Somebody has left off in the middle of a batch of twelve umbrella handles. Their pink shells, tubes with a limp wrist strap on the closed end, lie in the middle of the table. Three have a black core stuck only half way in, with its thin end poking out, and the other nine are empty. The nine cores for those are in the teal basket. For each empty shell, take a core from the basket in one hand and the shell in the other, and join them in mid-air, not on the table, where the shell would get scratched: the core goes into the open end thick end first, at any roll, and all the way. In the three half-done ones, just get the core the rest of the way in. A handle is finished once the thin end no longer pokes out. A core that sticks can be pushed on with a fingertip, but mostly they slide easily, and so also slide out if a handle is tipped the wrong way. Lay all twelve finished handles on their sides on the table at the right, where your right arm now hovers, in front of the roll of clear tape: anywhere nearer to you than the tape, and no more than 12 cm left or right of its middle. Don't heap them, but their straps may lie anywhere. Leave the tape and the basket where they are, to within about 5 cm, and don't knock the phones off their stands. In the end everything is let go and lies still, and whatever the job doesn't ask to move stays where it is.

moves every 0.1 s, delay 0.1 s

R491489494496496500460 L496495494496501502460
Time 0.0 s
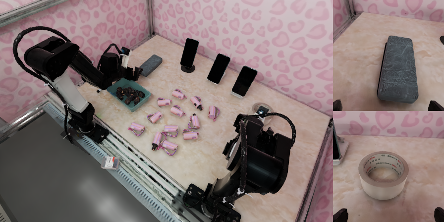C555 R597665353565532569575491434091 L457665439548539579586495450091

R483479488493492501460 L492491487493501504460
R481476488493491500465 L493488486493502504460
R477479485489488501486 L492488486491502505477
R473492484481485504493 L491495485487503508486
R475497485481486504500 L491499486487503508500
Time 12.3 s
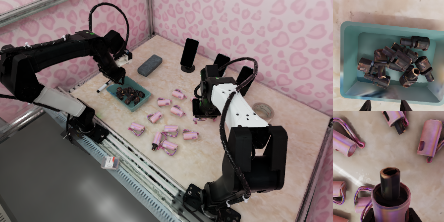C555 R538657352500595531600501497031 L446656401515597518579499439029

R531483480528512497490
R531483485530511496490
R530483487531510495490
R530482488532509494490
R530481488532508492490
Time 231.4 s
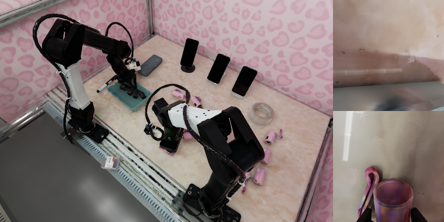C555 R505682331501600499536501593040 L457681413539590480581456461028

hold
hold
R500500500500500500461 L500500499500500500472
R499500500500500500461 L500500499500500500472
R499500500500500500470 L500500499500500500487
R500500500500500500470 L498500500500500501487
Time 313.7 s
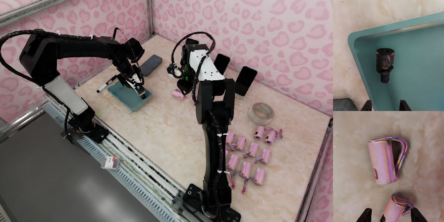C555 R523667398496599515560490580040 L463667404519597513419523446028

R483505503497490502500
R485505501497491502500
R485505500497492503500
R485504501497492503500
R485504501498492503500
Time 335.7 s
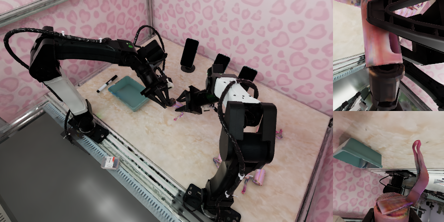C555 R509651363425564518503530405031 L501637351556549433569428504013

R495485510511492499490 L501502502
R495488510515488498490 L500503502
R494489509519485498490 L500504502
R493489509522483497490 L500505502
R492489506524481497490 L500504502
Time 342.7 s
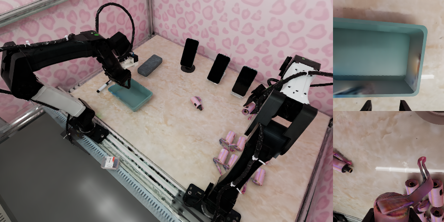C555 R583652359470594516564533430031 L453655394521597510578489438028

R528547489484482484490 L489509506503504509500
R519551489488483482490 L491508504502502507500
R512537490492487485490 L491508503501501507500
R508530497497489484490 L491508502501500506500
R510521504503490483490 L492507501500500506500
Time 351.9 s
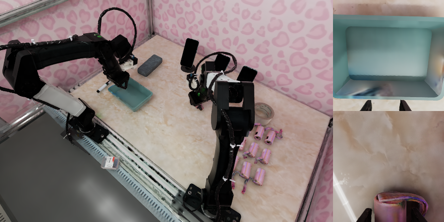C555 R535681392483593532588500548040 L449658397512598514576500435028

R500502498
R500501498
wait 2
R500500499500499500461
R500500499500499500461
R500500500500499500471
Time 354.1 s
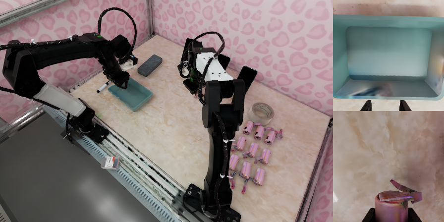C555 R533663395511597520576479561031 L449658397512598514576500435028

R521473482487492473490
R524477479487492473490
R526479478487491473490
R528482479488490473490
R528484482489490473490
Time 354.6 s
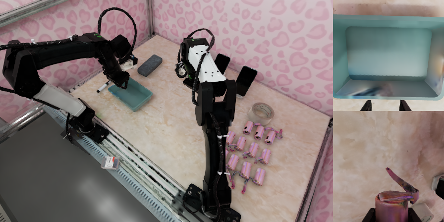C555 R538657390534593511563469571031 L449658397512598514576500435028

R527486483489489473490
R527489483489489473490
R526489483489489474490
R525486485491489475490
R522481489495490479490
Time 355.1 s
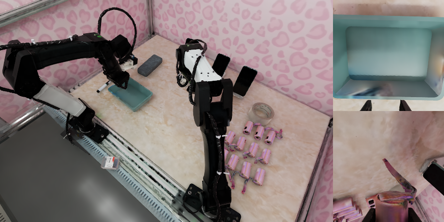C555 R546658385557582504542467584031 L449658397512598514576500435028

R520476492498491481490
R517471495504496488490
R514469497508501493490
R514471496511506498490
R516475494512509500490
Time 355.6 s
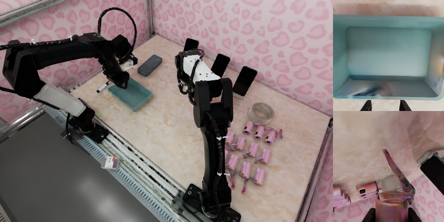C555 R550659382567574503531467589031 L449658397512598514576500435028

R518479490514514504490
R522480487516518507490
R522481486518521509490
R520482486519522510490
R518483486519522511490
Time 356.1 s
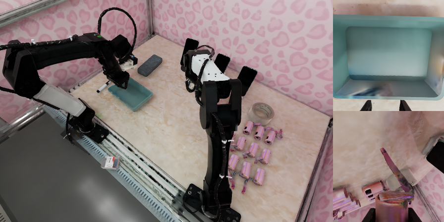C555 R557657379563577502547460579031 L449658397512598514576500435028

R517485487519523511490
R517485487520523511490
R517485487520523511490
R516485487520523511490
R516484489520523511490
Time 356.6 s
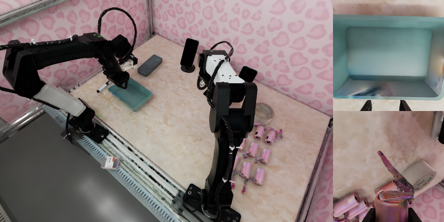C555 R564657374553585500570457556031 L449658397512598514576500435028

R517485489520524511490
R517486489519524511490
R518487487515525511490
R518487487511526511490
R518489486509526511490
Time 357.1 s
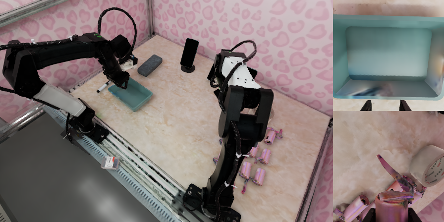C555 R571657369541591500588461528031 L449658397512598514576500435028

R518489486509526511490
R516495487510526511490
R515499488512525511490
R512505490514525510490
R509509491515525510490
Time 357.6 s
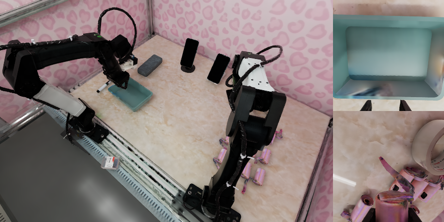C555 R579659363528596496596472498031 L449658397512598514576500435028

R506509497518524509490
R505508503520524508490
R503509507522524507490
R502511510523524506490
R502512511524522505490
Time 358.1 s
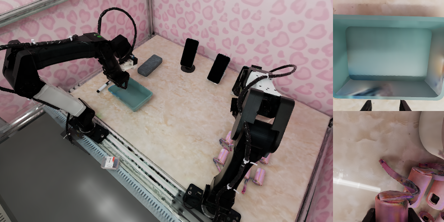C555 R581672358515599503593487466031 L449658397512598514576500435028

R504509514523519503490
R506503516521516501490
R507498518519512498490
R507495516517508497490
R507493514515506496490
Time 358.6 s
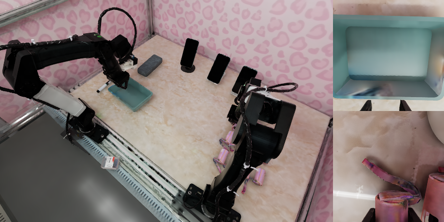C555 R580681358513598515587496451031 L449658397512598514576500435028

R507491512513504496490
R507494511511504496490
R507496509510504496490
R506499508509503497490
R505501506508503497490
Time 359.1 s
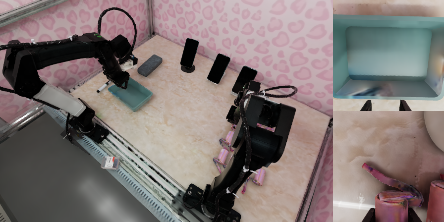C555 R580681360516596523587498450031 L449658397512598514576500435028

R505501505506503498490
R500500500500500500490
R500500500
R499495499
R500495499
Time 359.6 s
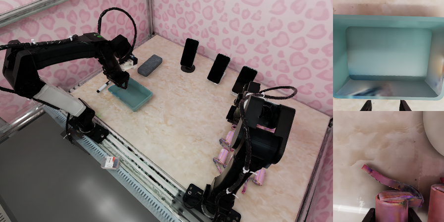C555 R581681361517595526587498450031 L449658397512598514576500435028

R500493499499500500514
R500492499499500500510
R500475499500500500509
R502457502
R503438500503501499500
R504424495504502499500
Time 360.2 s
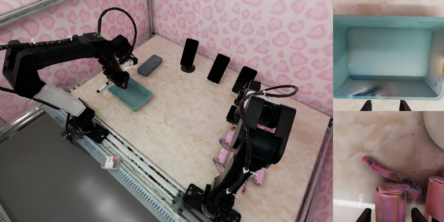C555 R580678359515596522587498451041 L449658397512598514576500435028

R503423478504502499500
R501429464503502500500
R501441449
R501446445501502500500
R501448445
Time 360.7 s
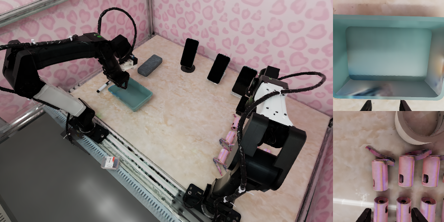C555 R582654351517595526586499449041 L449658397512598514576500435028

R500448445502501500500
R499449445
R499449446
R496463462
R493477478
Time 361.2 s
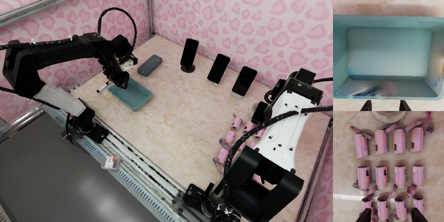C555 R584637330518595526584499445041 L449658397512598514576500435028

R492488491
R494491497
R497490499503500499500
R498489500504500498500
R499489501504501498500
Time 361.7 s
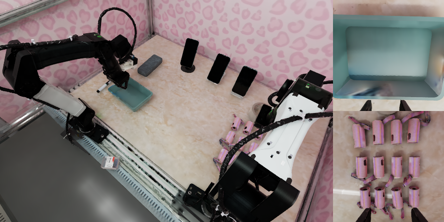C555 R583635326516596525585500447041 L449658397512598514576500435028

R499490500503501498500
R500494500
hold
hold
hold
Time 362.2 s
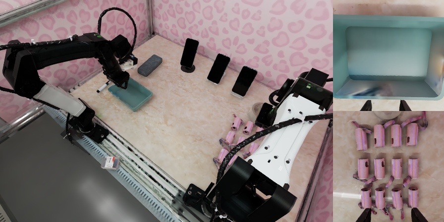C555 R583633326518594528585499447041 L449658397512598514576500435028

hold
hold
hold
hold
hold
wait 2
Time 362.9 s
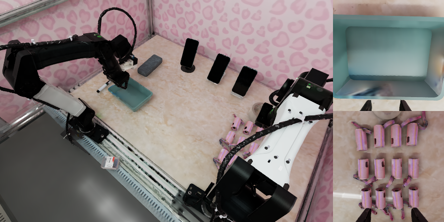C555 R583633326518594528585500447041 L449658397512598514576500435028

hold
hold
hold
hold
